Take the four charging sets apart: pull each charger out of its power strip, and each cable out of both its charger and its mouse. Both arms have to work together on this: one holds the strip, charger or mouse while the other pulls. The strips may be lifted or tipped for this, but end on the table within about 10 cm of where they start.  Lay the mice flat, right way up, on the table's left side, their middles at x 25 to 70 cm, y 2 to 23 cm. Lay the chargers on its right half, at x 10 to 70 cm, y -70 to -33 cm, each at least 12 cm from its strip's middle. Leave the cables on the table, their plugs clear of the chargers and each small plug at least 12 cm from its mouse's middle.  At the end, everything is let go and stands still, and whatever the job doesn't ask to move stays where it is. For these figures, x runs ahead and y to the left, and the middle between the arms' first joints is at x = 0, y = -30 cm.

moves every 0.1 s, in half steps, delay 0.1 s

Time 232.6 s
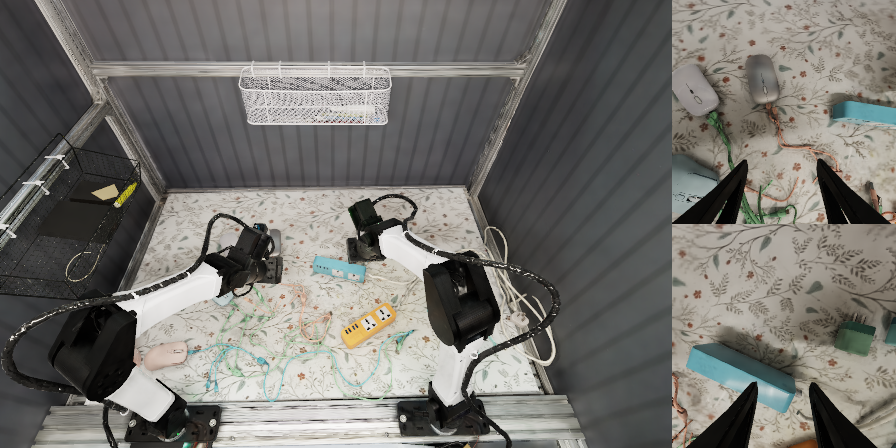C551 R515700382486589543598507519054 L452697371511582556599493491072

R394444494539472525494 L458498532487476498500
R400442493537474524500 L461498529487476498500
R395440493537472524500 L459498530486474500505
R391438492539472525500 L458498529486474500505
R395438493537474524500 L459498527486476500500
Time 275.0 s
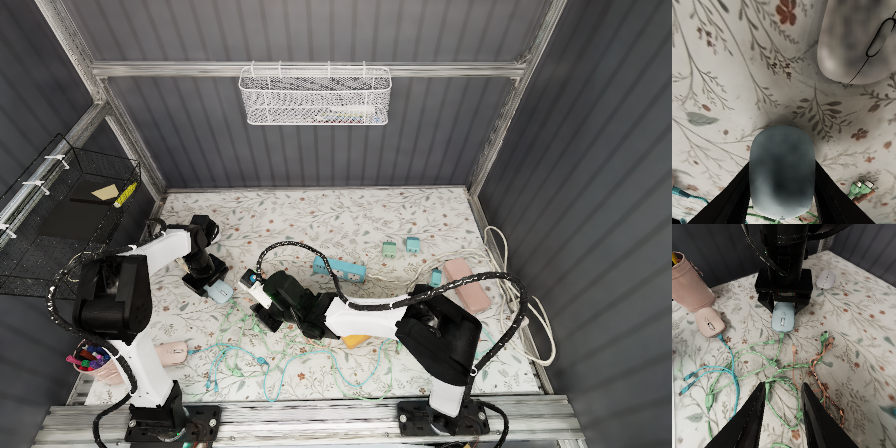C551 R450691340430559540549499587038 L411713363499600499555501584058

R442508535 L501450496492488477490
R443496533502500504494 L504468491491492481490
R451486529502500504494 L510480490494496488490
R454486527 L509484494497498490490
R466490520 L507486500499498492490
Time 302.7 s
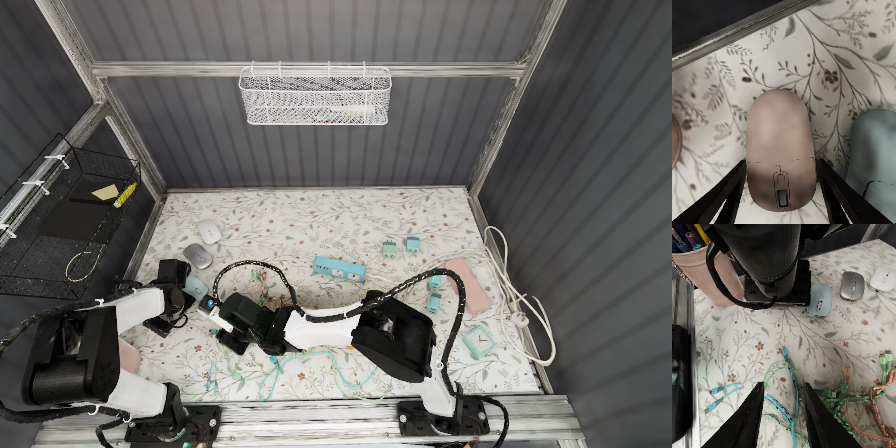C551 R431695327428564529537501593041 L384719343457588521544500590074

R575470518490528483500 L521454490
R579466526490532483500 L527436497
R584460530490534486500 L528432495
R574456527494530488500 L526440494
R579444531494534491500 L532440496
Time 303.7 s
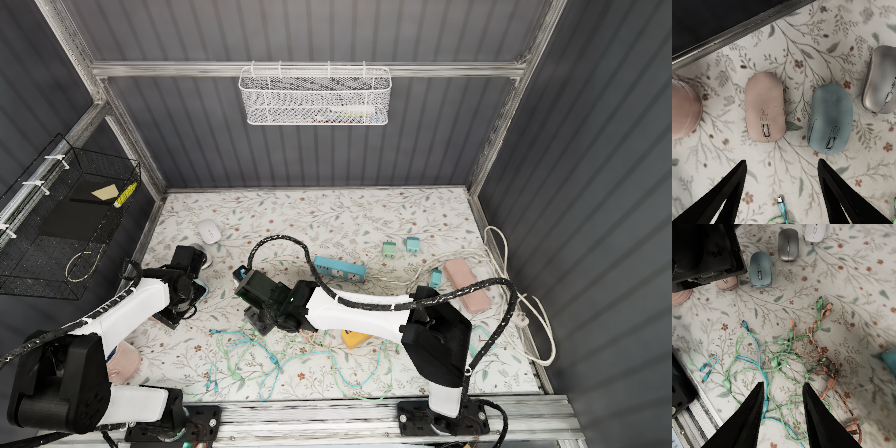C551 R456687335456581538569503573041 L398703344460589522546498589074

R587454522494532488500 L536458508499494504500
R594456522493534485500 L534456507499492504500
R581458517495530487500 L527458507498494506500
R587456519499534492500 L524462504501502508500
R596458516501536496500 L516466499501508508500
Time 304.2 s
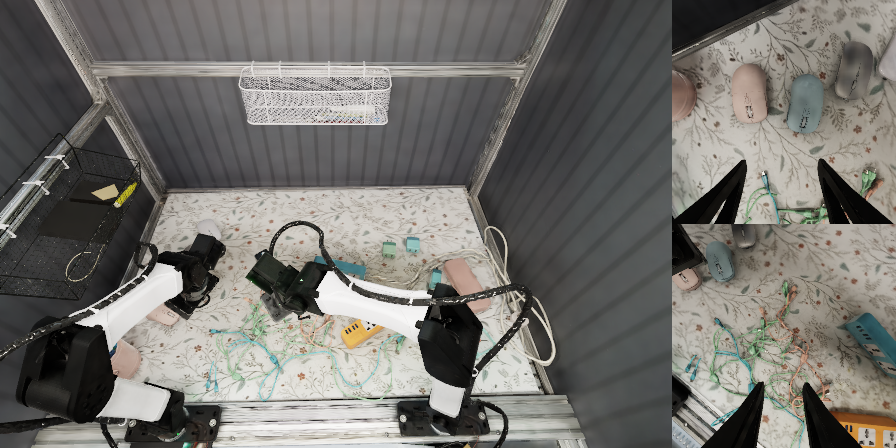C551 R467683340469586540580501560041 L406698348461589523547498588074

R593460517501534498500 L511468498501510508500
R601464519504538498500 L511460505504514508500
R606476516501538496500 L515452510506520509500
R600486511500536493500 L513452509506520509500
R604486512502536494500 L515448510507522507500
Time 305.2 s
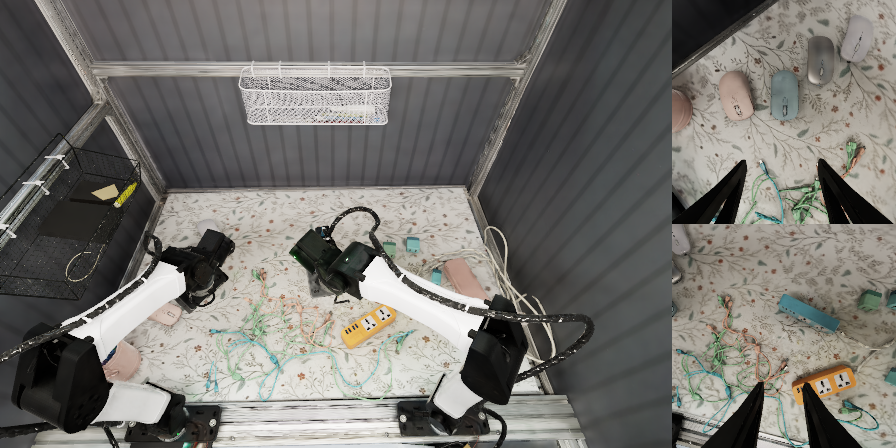C551 R498674347489587547598503518041 L413691350464588532564499577074

R602484508502536494500 L513448509509522509500
R600486504502534494500 L513448509509522509500
R598488503500534493500 L514448508509520509500
R576492497502524494500 L509454509508516506500
R565494494500520493500 L505460506507512507500
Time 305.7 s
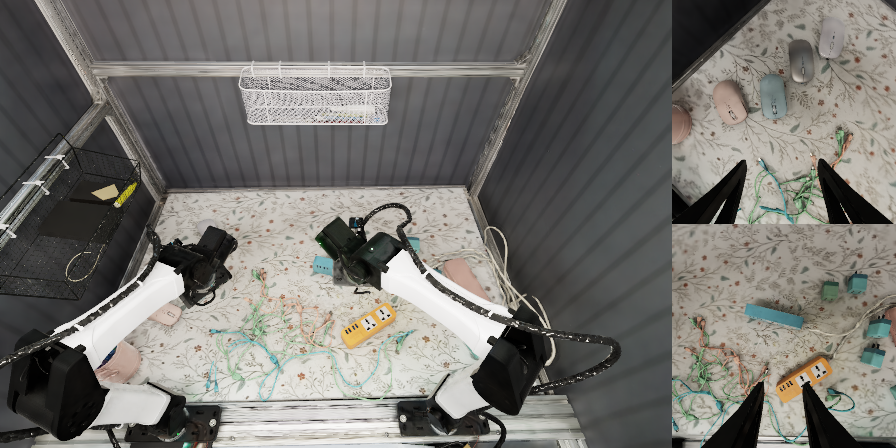C551 R513671351499588548600503497041 L416686351466586538573499568074

R558494494500518493500 L504462505507512505500
R559492495502518494500 L507460505507510505500
R556490497502516494500 L507460505509510504500
R549488496505512493500 L507462505508510503500
R546490493505510493500 L505464503508508503500
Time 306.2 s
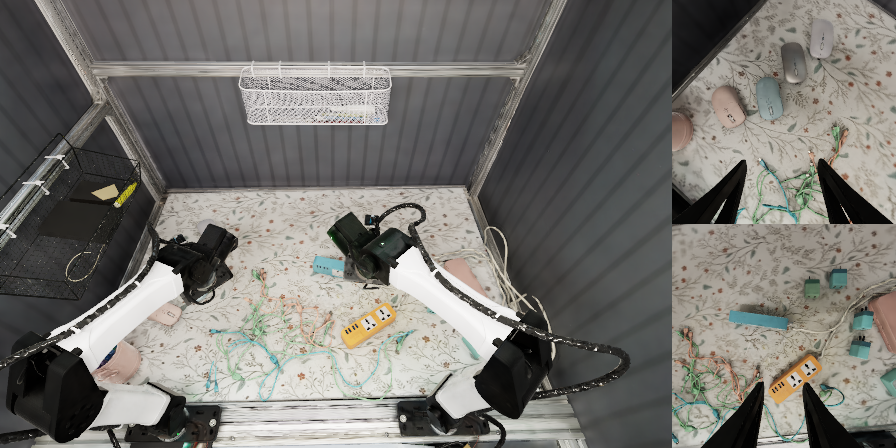C551 R519671352503588547599503488041 L417684352467586540577500564074

R542490493505510493500 L505466503508508503500
R542492493502510494500 L507466505508506503500
R543494494502512494500 L507464505508506503500
R537494492502508494500 L504464505508506503500
R530494492502506494500 L502468504508504503500
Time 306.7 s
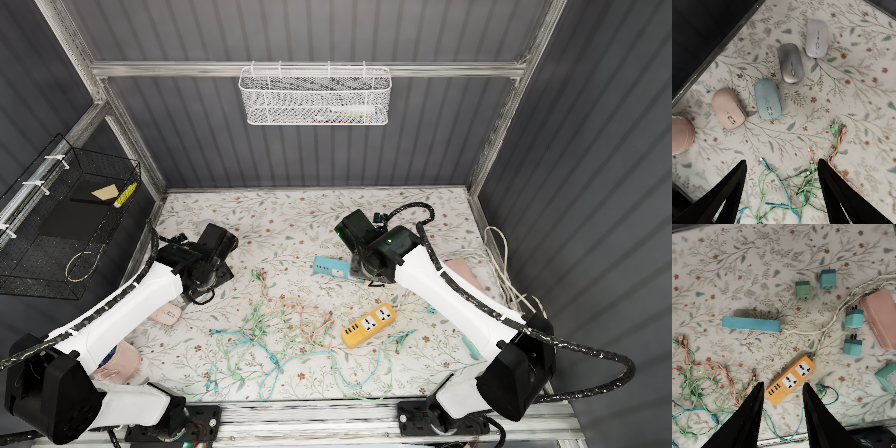C551 R523670353506588547598503483041 L418683352468586540579501561074

R524494490503504492500 L502472501508502503500
R524492490505504493500 L502472501507502500500
R523492492505502493500 L500472503507502500500
R521492490503502495500 L499474502506500502500
R519496491502502494500 L499482502
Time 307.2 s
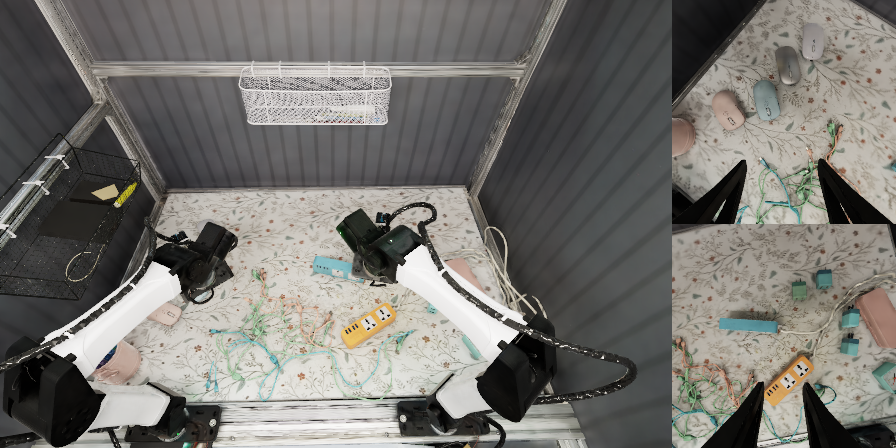C551 R524669352507588548598502482041 L418680352469585543580499560074

R515500493 L498494499
R510504497
R506504499
hold
hold
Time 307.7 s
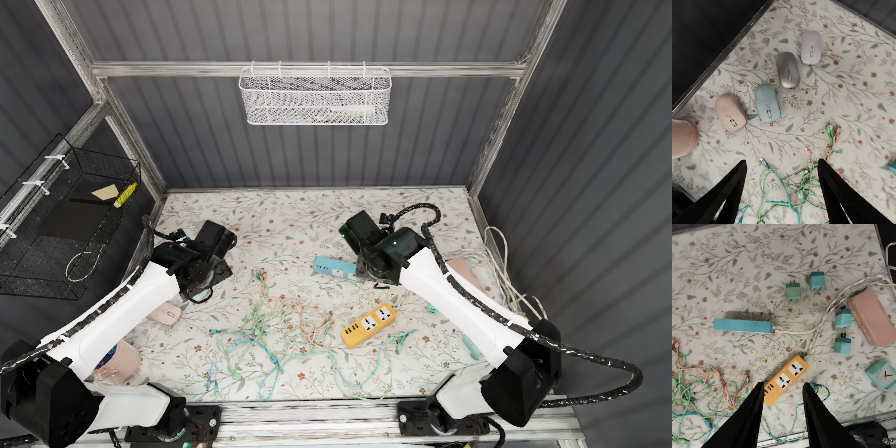C551 R526669351510587548598500481041 L418679352467584543580500560074

hold
hold
hold
hold
hold
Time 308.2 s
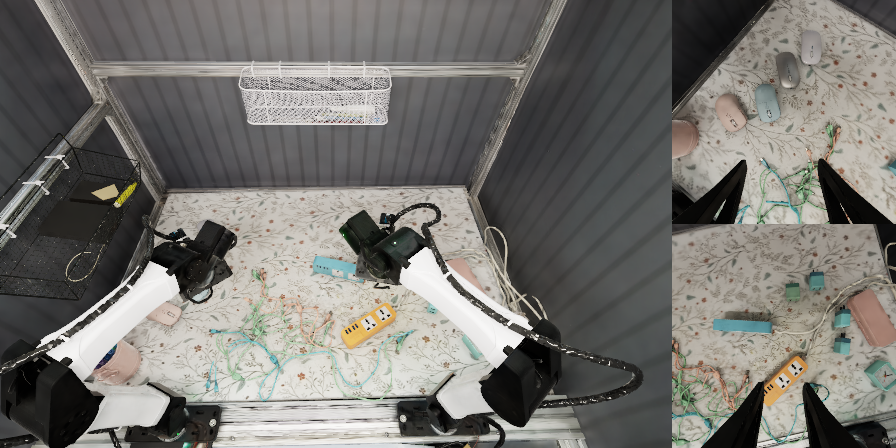C551 R526669352510587548598500481041 L418679352467584543580500560074

hold
hold
hold
hold
hold
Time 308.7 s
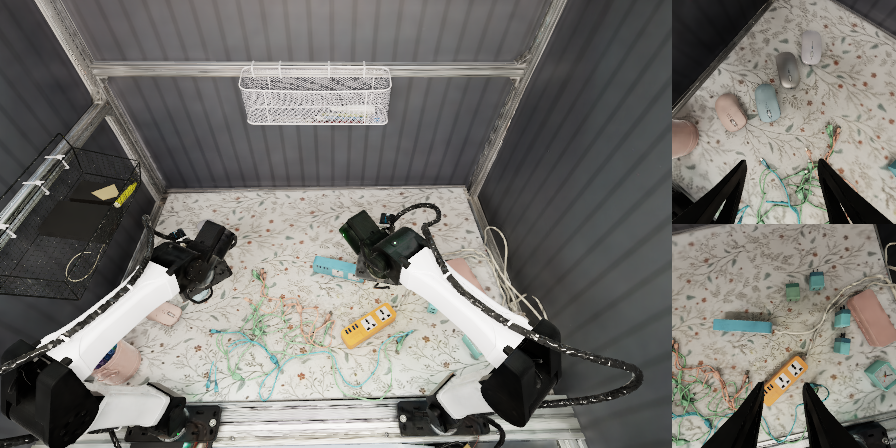C551 R526669352510587548598500481041 L418679352467584543580500560074

hold
hold
hold
hold
hold
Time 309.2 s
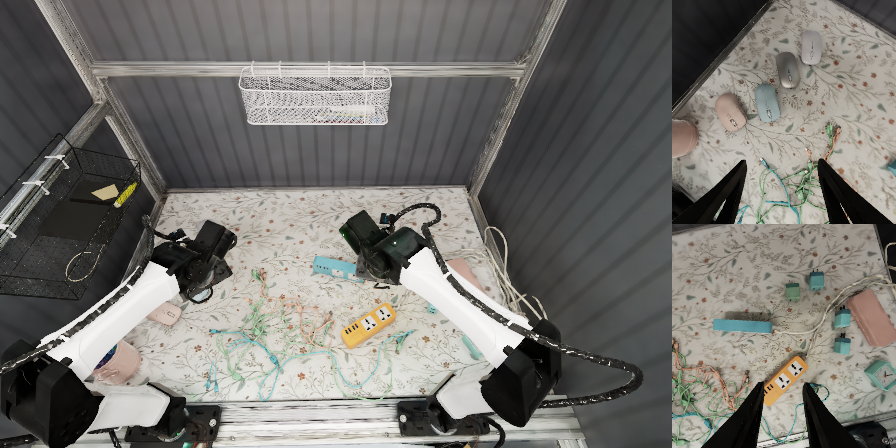C551 R526669352510587548598500481041 L418679352467584543580500560074

done
